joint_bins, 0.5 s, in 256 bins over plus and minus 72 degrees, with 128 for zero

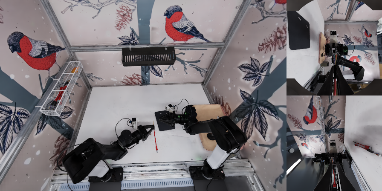R joints 19 101 34 63 -69 89, 283 -42 177, 2 100 -2, -6 -2 -100, 12. L joints -45 81 12 68 15 -90, 225 19 183, 51 -86 -1, 1 -1 100, 7. Camera -101 73 891, 64 0 -77, -2 -100 -1

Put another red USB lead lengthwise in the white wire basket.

128 128 128 128 129 128 0 129 128 128 128 129 128 0
